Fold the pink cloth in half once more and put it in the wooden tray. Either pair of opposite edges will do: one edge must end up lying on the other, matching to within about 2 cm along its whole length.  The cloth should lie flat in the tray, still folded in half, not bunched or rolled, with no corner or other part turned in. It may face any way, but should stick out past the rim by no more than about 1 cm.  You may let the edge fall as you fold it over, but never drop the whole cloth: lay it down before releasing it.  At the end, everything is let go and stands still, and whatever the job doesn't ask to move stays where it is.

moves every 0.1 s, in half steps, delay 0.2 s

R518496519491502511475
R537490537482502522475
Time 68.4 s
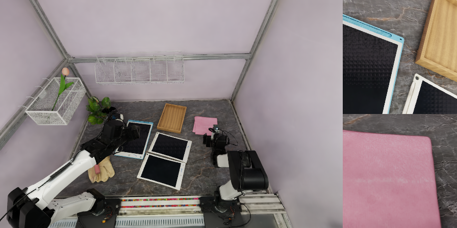C551 R566703375515545588599491488090 L446667361519559578594466504090

R547488554479502530467
R541492553479502532479
R521518534477496532489
R510536517474496528486
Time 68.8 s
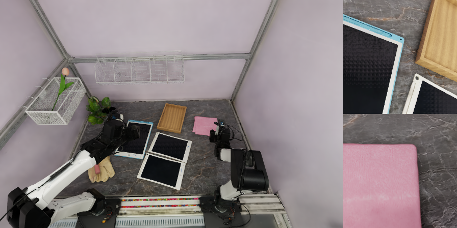C551 R574700381514550585599498485051 L446667361519559578594466504090

R507534513478496524486
R505520516486498519492
R506510520491498517500
R506504518493498515500
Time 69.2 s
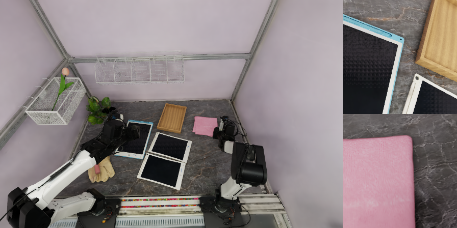C551 R577705385507562578598509485033 L446667361519559578594466504090

R508502519495500512500
R508500519495500512500
R508502519495500512500
R505500516497500510500
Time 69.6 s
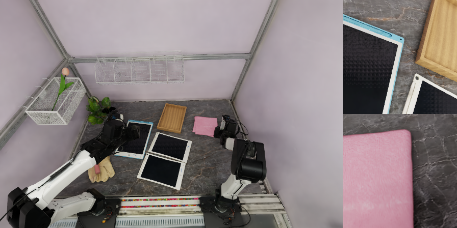C551 R578706387504565576598513484033 L446667361519559578594466504090

R503498512499500506500
R501496508
R501492510
R501492510
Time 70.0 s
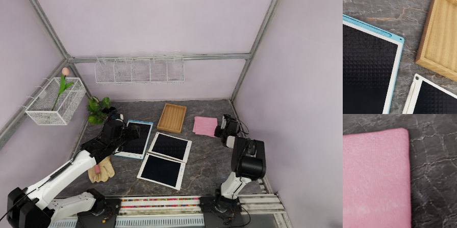C551 R579707388502567575598515484033 L446667361519559578594466504090

R501490512
R501490512
R501490512
R501490512
R501490512
R501490512
R501490512
R501490512
R501492510
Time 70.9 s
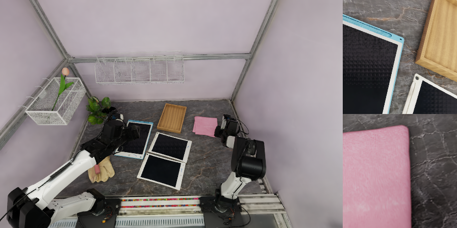C551 R579707387502567574597515484033 L446667361519559578594466504090

R501496506
hold
hold
hold
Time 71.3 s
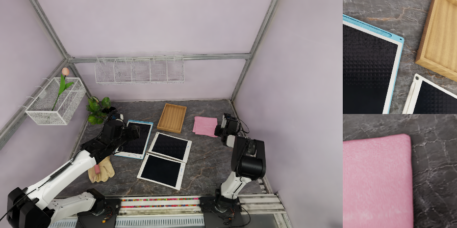C551 R579706389501566575597517484033 L446667361519559578594466504090

hold
R506514518
R509528535
R512540543
R510536543
R509526537508500499500
R507518536510500499500
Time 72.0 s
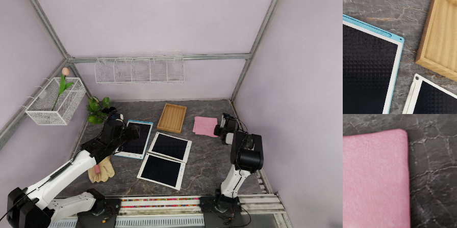C551 R580713393500569572597517483033 L446667361519559578594466504090

R506514528510500497500
R504522518506500497500
R503520508502502498467
R500518500500502498467
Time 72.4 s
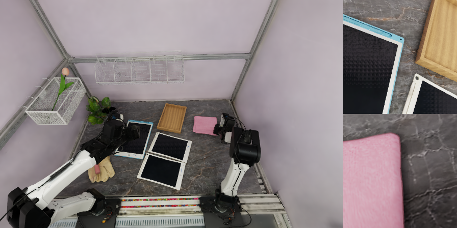C551 R581716398500566575597518484033 L446667361519559578594466504090

R501518494496502498487
R503518492496504498491
R503518492496504498491
R503518492496502498491
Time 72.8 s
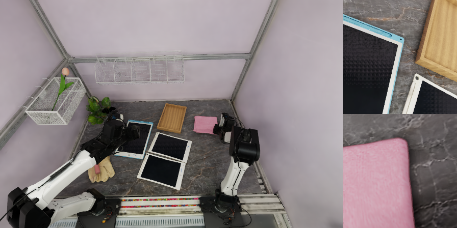C551 R581716399499564576597519486009 L446667361519559578594466504090

R501500492
R499484492
R495464492496504498491
R489444493
R482424496
R474410502
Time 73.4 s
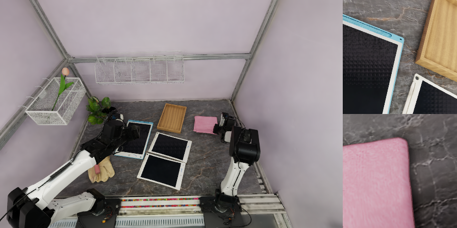C551 R581715399499566575597519485009 L446667361519559578594466504090

R458406506
R452410504
R468438499
R486462495
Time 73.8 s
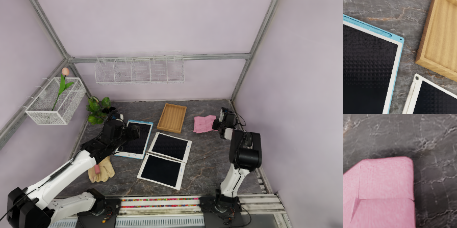C551 R576704400499566575597519485009 L446667361519559578594466504090

R501482492498506496492
R505486492500504496492
R504480498502504496492
R504476500506502495492
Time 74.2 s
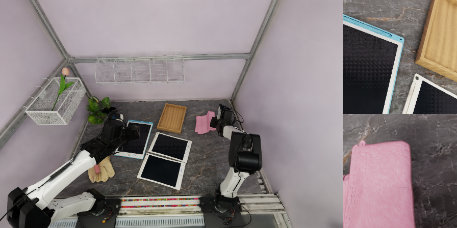C551 R573700400499568574597519484009 L446667361519559578594466504090

R504476502506502495492
R502474502506502495492
R502474502506502495492
R502474502506502495492
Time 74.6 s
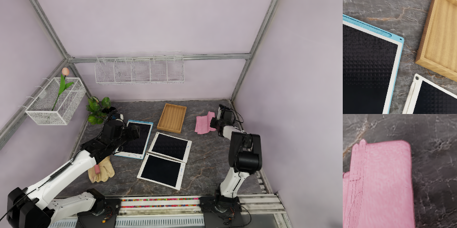C551 R573701399499568573597519484009 L446667361519559578594466504090

R504474504506502495492
R504474504508502495492
R502474504508502495492
R502474504508502495492
R502474504508502495492
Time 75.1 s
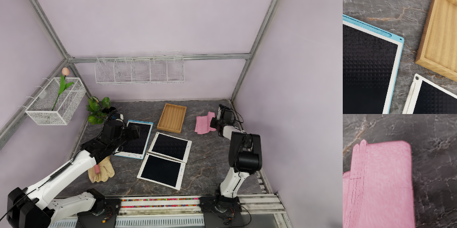C551 R573701399499568573597519484009 L446667361519559578594466504090

R500474504508502495492
R500474504508500495492
R500474504508500497492
R500474504508500497492
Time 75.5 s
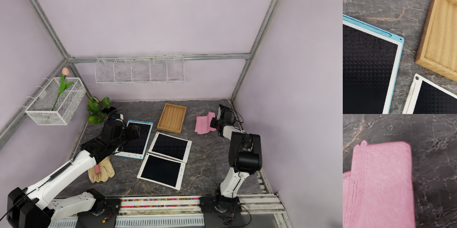C551 R573701399500568573597518483009 L446667361519559578594466504090

R498474504508500497492
R500474502508500497492
R500474504508500497492
R500474504508500497492
R498476502506500497492
R500476502506500497492
R473462510508502497492
R447450519508504497492
R440446521508504497492
R434444524508506497492
R439450519506512497492
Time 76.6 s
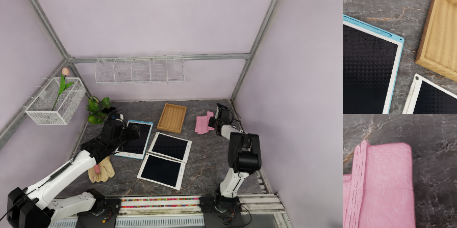C551 R568699401500568573597518484009 L446667361519559578594466504090

R441458517504512498492
R435468520502512498492
R433480520500514498492
R438492522500514496492
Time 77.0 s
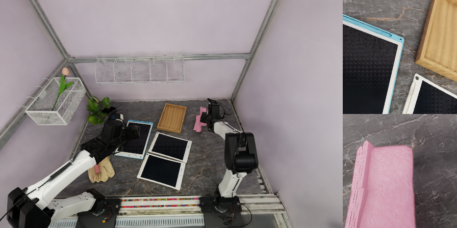C551 R556692405500566575597518484009 L446667361519559578594466504090

R433510520496514496492
R433520518496514496492
R435518518496514496492
R431516518498514496492
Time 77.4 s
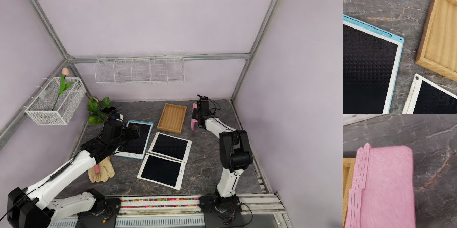C551 R541689409502565576597518481009 L446667361519559578594466504090

R431514520498514496492
R435516520500514496492
R435522518498512496492
R433526516497510494492
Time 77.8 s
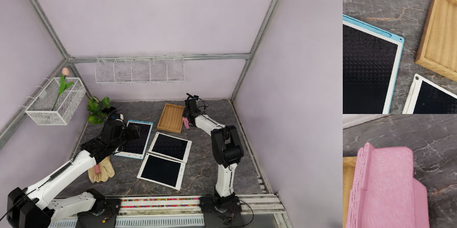C551 R529689413504566575596518479009 L446667361519559578594466504090

R447524513497510494492
R451524512499508494492
R457524510499508494492
R465522511500508496492
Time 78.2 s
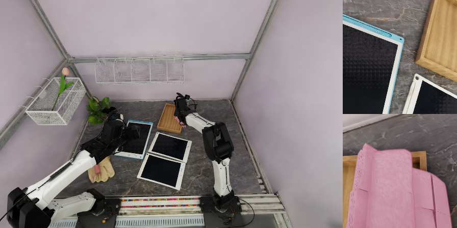C551 R517692416505566575596518478009 L446667361519559578594466504090

R466522507500506496492
R472520504497506494492
R476516506499506494492
R482516504499506494492
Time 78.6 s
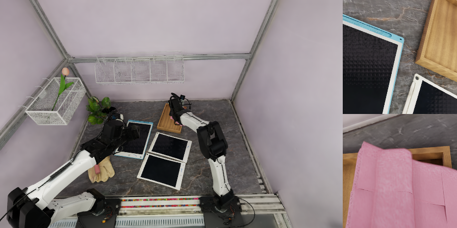C551 R510694418506566575596518477009 L446667361519559578594466504090

R486518501499504494492
R488518501497504494492
R486518503499504494492
R484516501499504494492
